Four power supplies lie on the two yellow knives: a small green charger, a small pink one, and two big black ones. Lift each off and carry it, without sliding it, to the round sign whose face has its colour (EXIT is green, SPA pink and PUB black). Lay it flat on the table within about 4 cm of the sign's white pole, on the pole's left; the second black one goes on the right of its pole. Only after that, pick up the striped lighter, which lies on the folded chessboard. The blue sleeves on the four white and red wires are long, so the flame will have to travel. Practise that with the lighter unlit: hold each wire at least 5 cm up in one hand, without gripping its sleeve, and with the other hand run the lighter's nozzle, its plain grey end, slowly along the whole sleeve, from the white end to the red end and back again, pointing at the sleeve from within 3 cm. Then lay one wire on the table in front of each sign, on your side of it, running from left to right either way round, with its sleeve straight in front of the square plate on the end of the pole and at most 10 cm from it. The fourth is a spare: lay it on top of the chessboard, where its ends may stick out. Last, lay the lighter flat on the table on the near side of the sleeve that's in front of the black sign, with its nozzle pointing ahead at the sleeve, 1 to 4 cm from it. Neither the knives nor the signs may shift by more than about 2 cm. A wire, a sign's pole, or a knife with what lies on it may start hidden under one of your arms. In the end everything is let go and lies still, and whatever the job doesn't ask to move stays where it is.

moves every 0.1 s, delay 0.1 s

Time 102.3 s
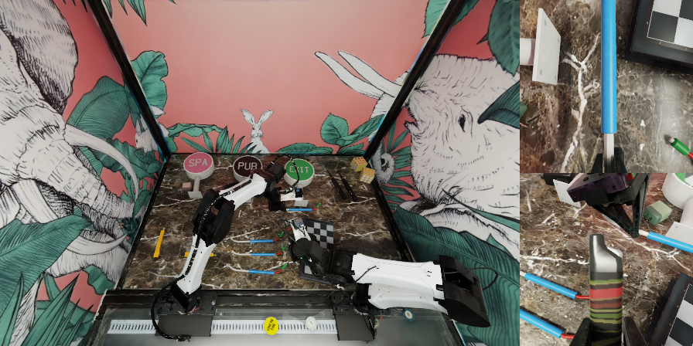C551 R534691331466558574591500542023 L532706367547588494501493400006

R509506499 L508530507505502498500
R508505499 L506529505504501499500
R508505499 L505526504503501499500
R507504500 L505519504503501499500
R505502501 L505515503
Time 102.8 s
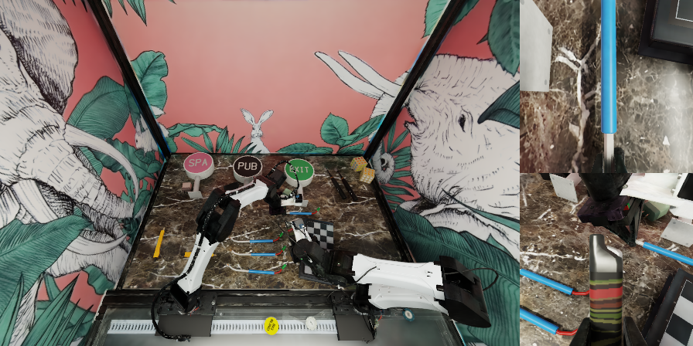C551 R535692330467559574591499541023 L533716368548588496499496400006

R502500501 L504511502
L503509501
L502508500
L502508500
L502508499
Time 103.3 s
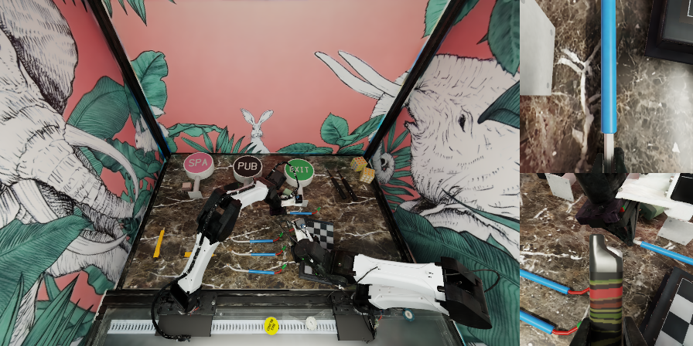C551 R536692330468559574591499541023 L534717369549587498499498400006

L501508499
L501507499500501501524
L501505498500501500524
L501502499500500500515
hold
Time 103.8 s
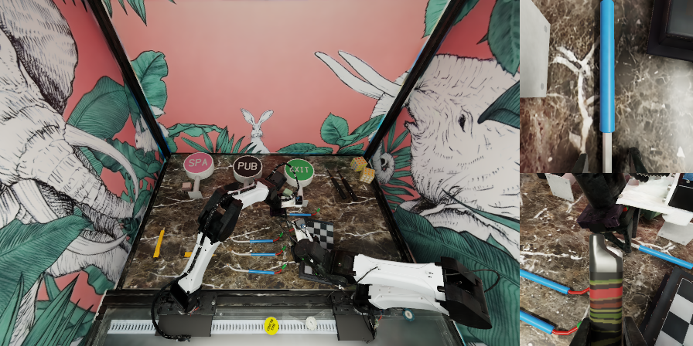C551 R536692330468559574591499541023 L534719368549587498498498400029

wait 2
L500496500
L500492500
L500479501
L501466501
L502465502
L502460502
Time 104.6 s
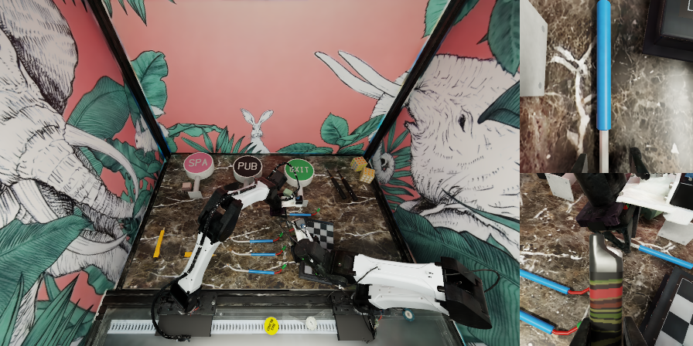C551 R536692330468559574591499541023 L534716369548588497498497400030

L500460500
L500456500
L502454502
L501456501502500498500
L501459500502500498500
